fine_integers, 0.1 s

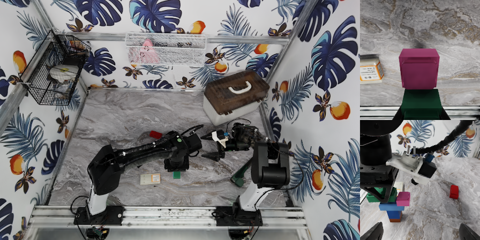R 269 -150 165, 0 98 -17, 100 0 0, 85. L 181 -28 108, -2 -2 -100, 3 -100 2, 31. Camera -123 -25 946, 57 -2 -82, 1 -100 2
26856,-14984,16463,-13397,-13337,-11182,8506,18110,-2820,10773,31250,410,-368,3089

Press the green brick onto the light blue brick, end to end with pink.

26851,-14981,16468,-13390,-13326,-11192,8442,18261,-2748,9715,31433,277,-504,2436
